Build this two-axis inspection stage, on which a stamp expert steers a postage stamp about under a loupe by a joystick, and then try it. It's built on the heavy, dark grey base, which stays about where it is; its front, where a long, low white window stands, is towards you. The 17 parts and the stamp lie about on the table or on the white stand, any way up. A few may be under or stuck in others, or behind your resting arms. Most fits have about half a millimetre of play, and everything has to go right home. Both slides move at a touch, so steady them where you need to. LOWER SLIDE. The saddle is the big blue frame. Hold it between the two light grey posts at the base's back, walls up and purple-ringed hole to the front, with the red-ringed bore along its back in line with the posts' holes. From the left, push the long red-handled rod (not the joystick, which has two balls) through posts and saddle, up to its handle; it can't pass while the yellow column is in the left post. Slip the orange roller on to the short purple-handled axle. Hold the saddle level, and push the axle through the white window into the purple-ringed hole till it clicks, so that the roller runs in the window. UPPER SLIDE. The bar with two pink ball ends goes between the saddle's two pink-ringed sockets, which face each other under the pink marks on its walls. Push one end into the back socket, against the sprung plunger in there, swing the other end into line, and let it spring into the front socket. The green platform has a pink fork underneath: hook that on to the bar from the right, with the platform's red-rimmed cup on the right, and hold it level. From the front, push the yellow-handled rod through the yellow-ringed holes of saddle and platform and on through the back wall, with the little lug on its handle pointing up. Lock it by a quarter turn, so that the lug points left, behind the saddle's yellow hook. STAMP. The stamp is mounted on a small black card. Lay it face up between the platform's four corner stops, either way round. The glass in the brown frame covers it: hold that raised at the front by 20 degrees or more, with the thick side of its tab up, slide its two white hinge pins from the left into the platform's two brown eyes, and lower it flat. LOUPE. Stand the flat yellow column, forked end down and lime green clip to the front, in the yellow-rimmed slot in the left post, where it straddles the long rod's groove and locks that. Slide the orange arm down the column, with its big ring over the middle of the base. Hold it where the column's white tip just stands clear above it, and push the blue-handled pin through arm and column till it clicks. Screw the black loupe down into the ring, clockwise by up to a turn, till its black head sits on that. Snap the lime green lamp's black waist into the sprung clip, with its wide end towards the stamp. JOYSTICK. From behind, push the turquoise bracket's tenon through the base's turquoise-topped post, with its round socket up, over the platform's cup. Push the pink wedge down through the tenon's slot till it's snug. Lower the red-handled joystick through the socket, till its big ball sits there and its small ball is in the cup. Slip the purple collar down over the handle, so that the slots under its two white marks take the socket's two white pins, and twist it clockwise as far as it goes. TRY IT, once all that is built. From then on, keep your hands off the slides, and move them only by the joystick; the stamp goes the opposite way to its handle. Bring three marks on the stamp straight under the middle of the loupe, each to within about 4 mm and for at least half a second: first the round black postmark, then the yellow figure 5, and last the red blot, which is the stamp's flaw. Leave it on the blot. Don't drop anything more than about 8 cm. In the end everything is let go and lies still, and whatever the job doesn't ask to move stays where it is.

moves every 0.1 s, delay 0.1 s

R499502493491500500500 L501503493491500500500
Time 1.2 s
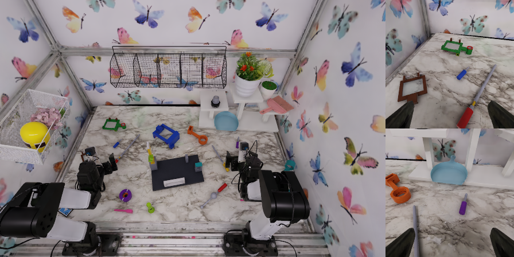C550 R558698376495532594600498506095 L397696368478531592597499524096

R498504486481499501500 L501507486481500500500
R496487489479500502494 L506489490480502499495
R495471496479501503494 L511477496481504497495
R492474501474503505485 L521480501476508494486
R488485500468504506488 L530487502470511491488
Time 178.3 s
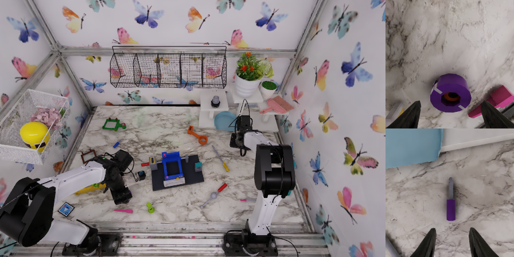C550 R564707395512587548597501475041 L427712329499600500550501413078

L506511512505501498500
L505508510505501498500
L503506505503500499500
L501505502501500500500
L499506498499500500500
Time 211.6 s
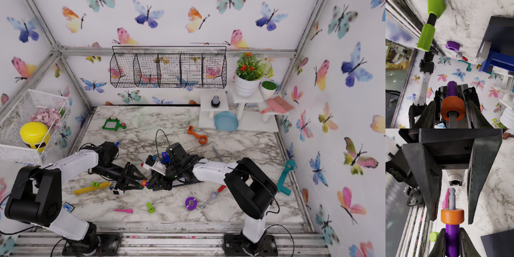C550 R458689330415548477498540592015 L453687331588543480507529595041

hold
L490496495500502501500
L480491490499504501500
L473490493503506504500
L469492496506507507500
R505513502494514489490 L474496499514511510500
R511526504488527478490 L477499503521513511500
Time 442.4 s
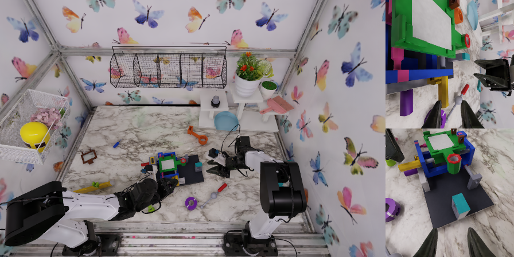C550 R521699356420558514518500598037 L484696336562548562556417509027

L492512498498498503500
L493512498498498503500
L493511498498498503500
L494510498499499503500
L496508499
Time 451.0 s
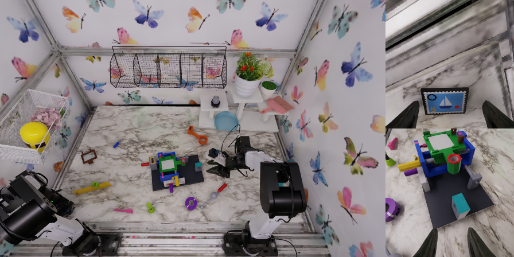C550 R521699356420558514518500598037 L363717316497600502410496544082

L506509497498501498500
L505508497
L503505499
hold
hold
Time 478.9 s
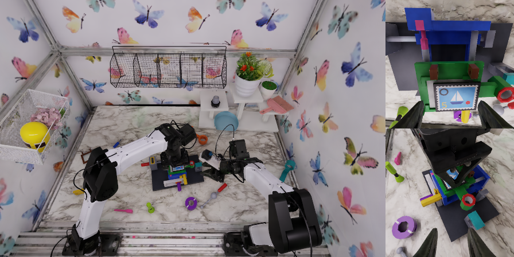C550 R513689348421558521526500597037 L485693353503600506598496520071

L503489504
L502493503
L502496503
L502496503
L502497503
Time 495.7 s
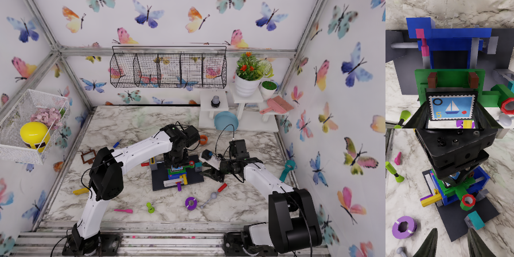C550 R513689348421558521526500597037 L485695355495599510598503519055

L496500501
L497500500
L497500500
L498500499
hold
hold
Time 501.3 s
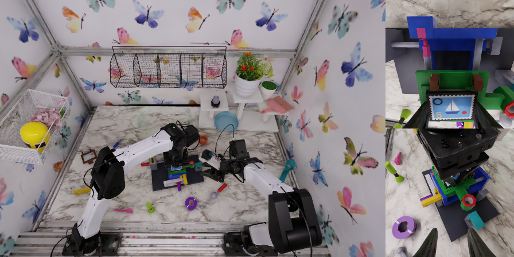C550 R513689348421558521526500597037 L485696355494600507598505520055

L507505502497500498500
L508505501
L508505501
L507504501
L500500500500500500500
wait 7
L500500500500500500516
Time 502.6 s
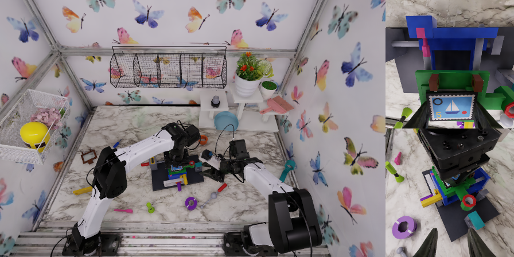C550 R513689348421558521526500597037 L485696355493600506598506520055

L500500500500500500516
L500500500500500500511
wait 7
L496492496499500502500
L492484491497500505500
L497479495499500502500
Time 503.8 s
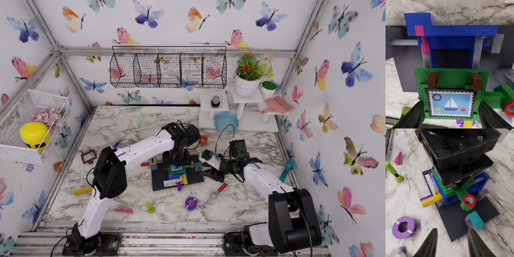C550 R513689348421558521526500597037 L485695354493600505598506520070

L503479500501500500500
L501488500
L499495499
L496500497
L497500497
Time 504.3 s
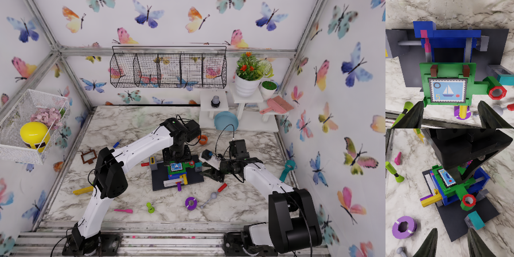C550 R513689348421558521526500597037 L486689355495600506598504520070

L498499498
L498499498
L498499498
L498499498
hold
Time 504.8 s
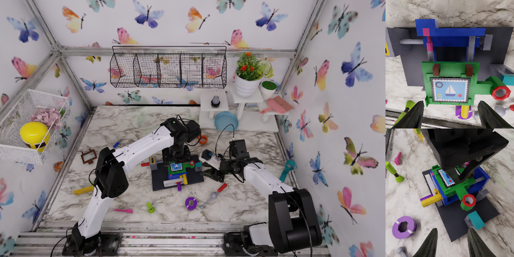C550 R513689348421558521526500597037 L485690355493600505598506520070

hold
hold
hold
L493493516504502497495
L486486533508503494495
L470478550513502492488
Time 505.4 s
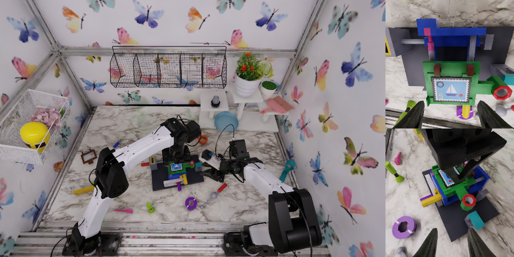C550 R513689348421558521526500597037 L485690355493600505598506519068

L454469562518500491491
L442465564521498491489
L441463563524499491494
L439472557526499493494
L437481554526499495500
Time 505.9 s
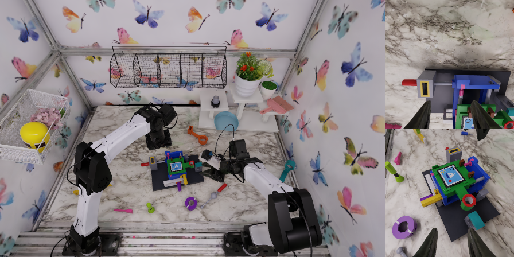C550 R513689348421558521526500597037 L464684376498598521597496525052

L433491546525498498500
L432494543526498499500
L430496534527497501500
L429495528527497502500
L428494520528496505500
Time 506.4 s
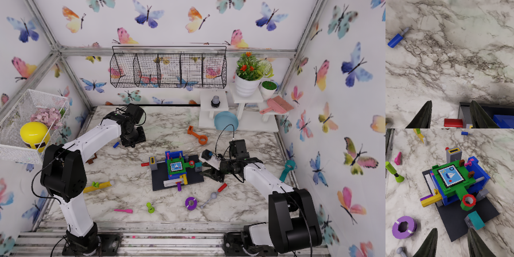C550 R513689348421558521526500597037 L434690385494593537594493532050

L427493515528496506500
L427494505527495509500
L427493500526495510500
L430493491526494512500
L432492485525494513500
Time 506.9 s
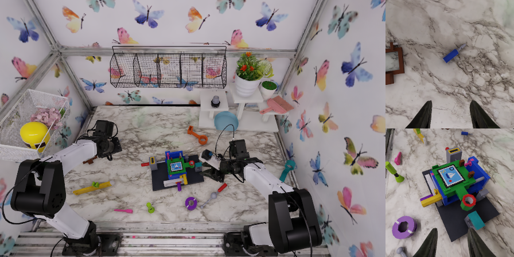C550 R513689348421558521526500597037 L403699379481584550591495541050

L438493477523493514500
L442493473522493515500
L457501483515494510500
L469510493509495505500
L483501509508498503500
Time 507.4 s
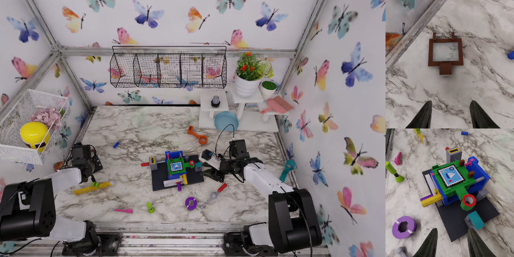C550 R513689348421558521526500597037 L381708363465576555585501552050

L491497511507500502500
L496491509507501502500
L496490509507501502500
L496491508507501502500
L496491508507501502500
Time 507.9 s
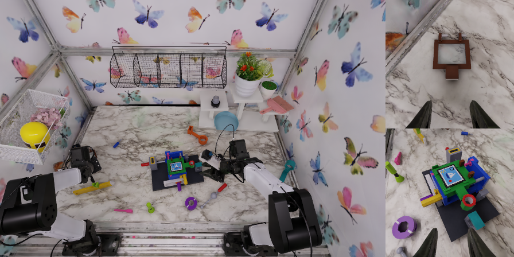C550 R513689348421558521526500597037 L379710364463575555584501554050

L497492506506501502500
L498494505504501501500
L500495503503501500500
L500496502
L501497501
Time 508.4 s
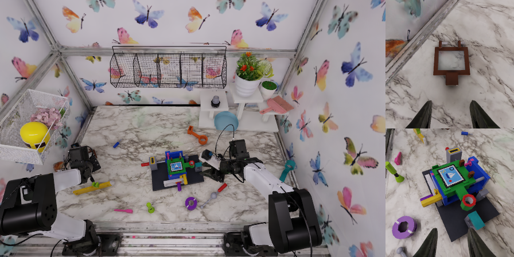C550 R513689348421558521526500597037 L377708365462572559585500553050

L501498500
hold
hold
hold
hold
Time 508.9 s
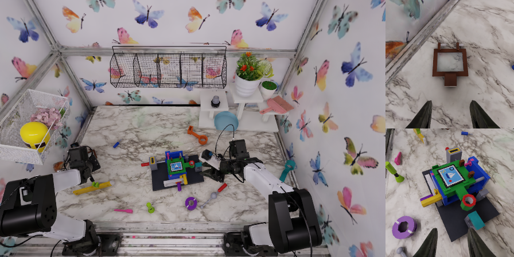C550 R513689348421558521526500597037 L378708366463571560585499553050

hold
L495504510502500501500
L491506519504500501500
L491507519504500501500
L492512515500500500500
L494510513499501499500
L494509512498501499500
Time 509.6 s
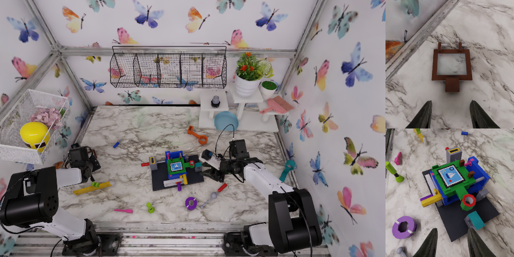C550 R513689348421558521526500597037 L376712368463571560585499553050

L495508513500501500500
L495505515
L495504517503501501500
L495501516503500501500
L495503513502500501495
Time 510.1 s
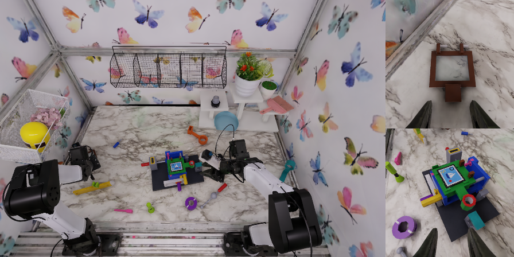C550 R513689348421558521526500597037 L374715370464572559585499553050

L496505510500500500495
L496508509
L496508508
L497506507
L498503508
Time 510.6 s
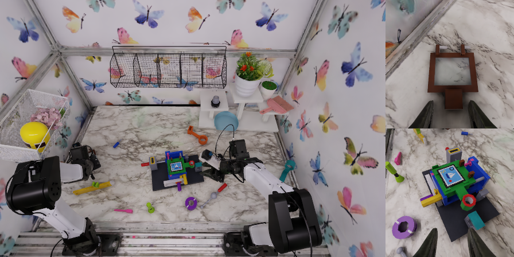C550 R513689348421558521526500597037 L373717371464572559585499553046

L498501508
L498502507
L498502507
L498502506
L499502505
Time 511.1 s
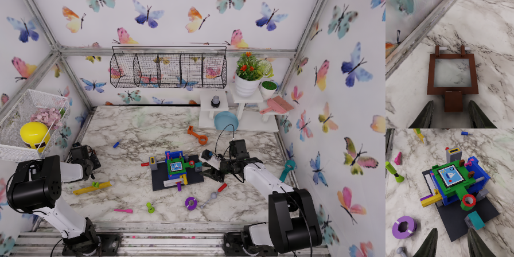C550 R513689348421558521526500597037 L373717372464572559585499553046

L499500503
hold
hold
hold
hold
L500501500499500500460
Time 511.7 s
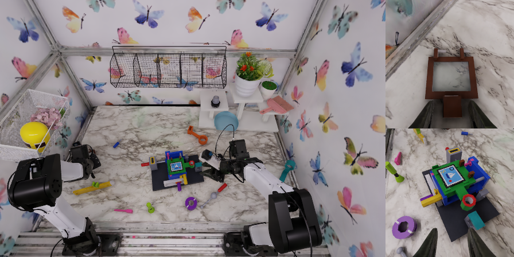C550 R513689348421558521526500597037 L373717373464572560585499553046

L500501500499500500460
L500501500499500500475
L501501499499500500480
L501501498499500500480
L501501498499500500480
L501501499
L501501499
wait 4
L500501498
L499501498
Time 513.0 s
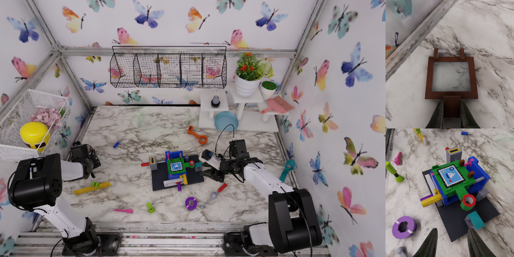C550 R513689348421558521526500597037 L373717374464572559585499553021

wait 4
R508499514500504500500 L504498493495500498490
R516499527500507500500 L508495487491500497490
R514499525500507500500 L507496487491500497490
R518498530500508500500 L511492491494499495490
R521498532501508500500 L517488500496498494490
R525498539501509500500 L521485505498498493490
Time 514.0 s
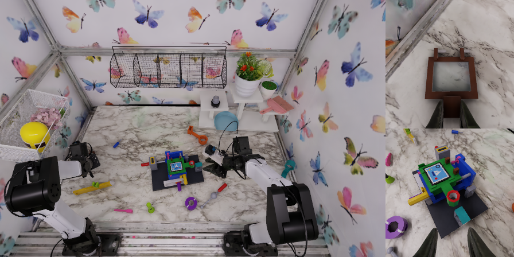C550 R517689355423558526532501595037 L374715371465577553585501553021

R523499533500508500500 L530484511498500493490
R516500523501505500500 L534483516499500493490
R513500517501504500500 L539481520500501493490
R510500513 L529484517501499494490
R507499511 L529487513499499495490
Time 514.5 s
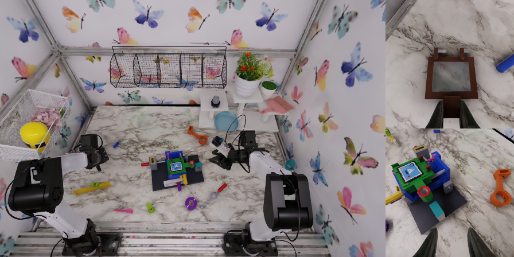C550 R525689364426558533541501591037 L387711376474582550587497549021

R504499508 L532490510498499495490
R503499506 L540489512497501495490
R503500505 L533492510498500495490
R503500505 L532493507497499496490
R503500505 L533493504496499496490
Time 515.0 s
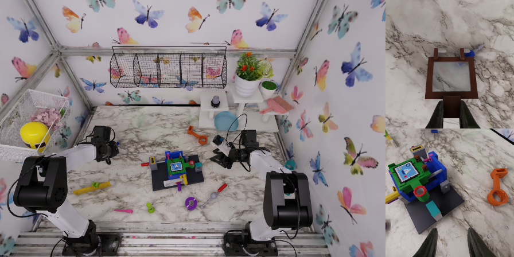C550 R525689365426558534542501591037 L401706380480585549589494546021

R502500504 L540491505495501496490
R501499503 L533492505497500497490
L532492501496499497490
L533492497495499498490
L540490497495500498490
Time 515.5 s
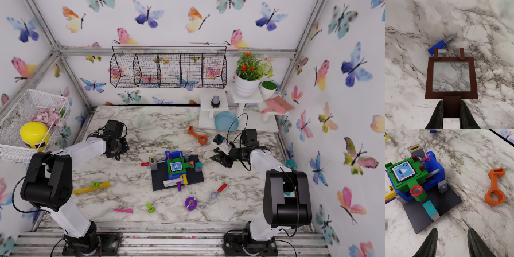C550 R526689367426558534542500591037 L415702382485588544590494542021

L533491498497500498490
L531491495496499498490
L531491492495499499490
L537489491495500499490
L532491492496500499490
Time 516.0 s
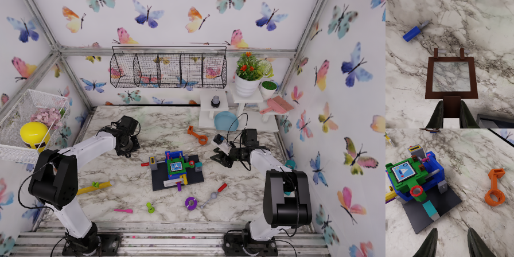C550 R526689367426558534542500591037 L428698380489591541592494539021

L530491489496499500490
L529491486495498501490
L534489484495499501490
L529491486496499500490
L526491483496499501490
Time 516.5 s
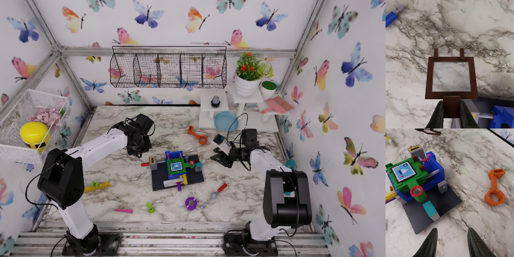C550 R526689367426558534542500591037 L445692375492593536594495534021

L525491481496499502490
L530488478495499502490
L527490482496500502490
L524490479496499502490
L521491476496498503490
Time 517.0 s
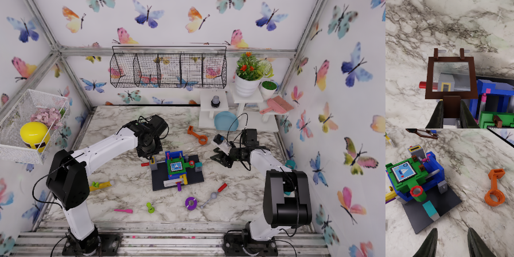C550 R526689367426558534542500591037 L458687368493594533595496530021

L524488472496499504490
L521490476497499503490
L519490476497499504490
L517489474497499504490
L522487471497500504490
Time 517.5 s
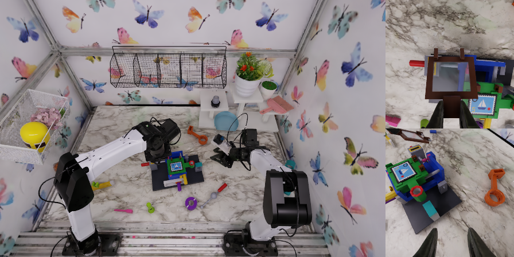C550 R526689367426558534542500591037 L467682360493595530596499527021

L518489475498500504490
L517493479499500502490
L514497484500499502490
L516498487501500501490
L517497489502501500490
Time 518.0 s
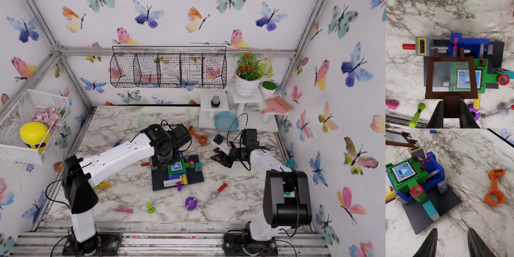C550 R526689367426558534542500591037 L477677350493596529597500523021

L515498491
L508499495
L504503499502499501490
L500508500
L500511501
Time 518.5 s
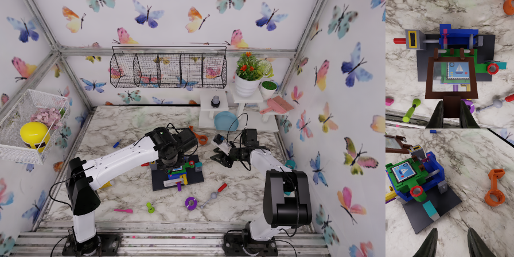C550 R526689367426558534542500591037 L481676347495595530598499520021

L500513500501500502490
L501511501
L501510501501501501490
L501508501
L501505500
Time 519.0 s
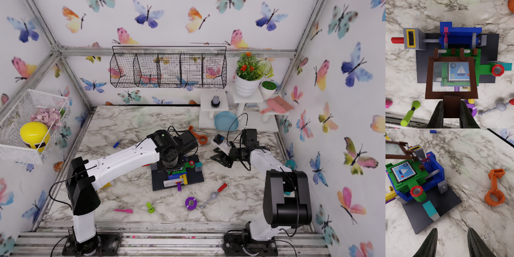C550 R526689367426558534542500591037 L481680347494595529598500520021

L501504500
L500504500
L500504500
L500504499
L500503500
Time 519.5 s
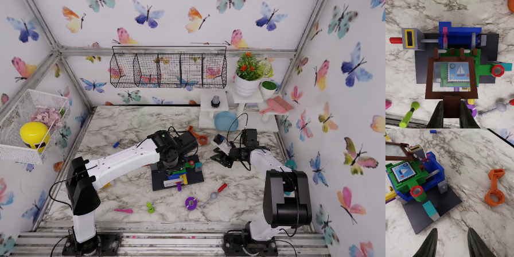C550 R526689367426558534542500591037 L481680347494595530598500520021

hold
hold
hold
hold
hold
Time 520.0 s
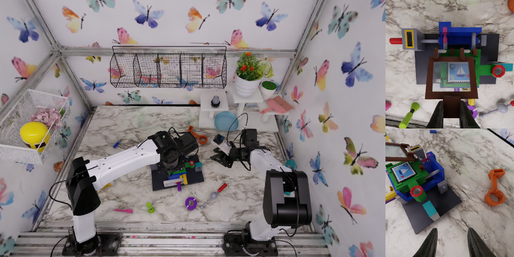C550 R526689367426558534542500591037 L481681347494595531598500520021

hold
L499505500
L499507501499499500490
L499507502
L501506502498499499490
L501508502
L501508501
